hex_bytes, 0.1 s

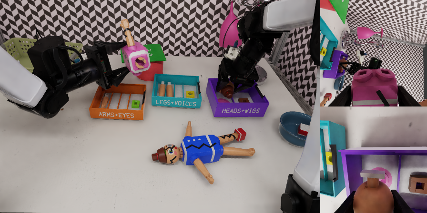R 223 413 578, -21 96 19, 98 20 4, 48. L -81 292 541, 77 -6 63, -18 -98 12, 60. Camera 480, 2 65 76, 100 -3 0

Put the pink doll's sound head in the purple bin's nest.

7E980D8358017F77FEF29800800800800800800CA4
